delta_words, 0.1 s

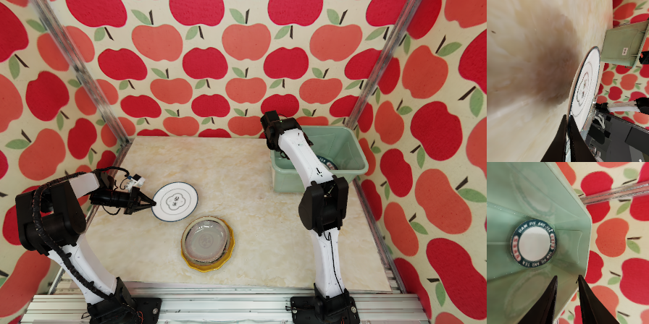R 241 570 544, 77 52 38, 53 -85 9, 31. L -350 728 388, 81 56 15, 55 -83 10, 5. Camera 793, 0 77 63, 100 0 0

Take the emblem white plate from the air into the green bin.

R left 5 up 13 near 11 tipnear 1 ccw 2 tipright 5 close 1 L right 2 up 1 away 1 tipright 1 close 5
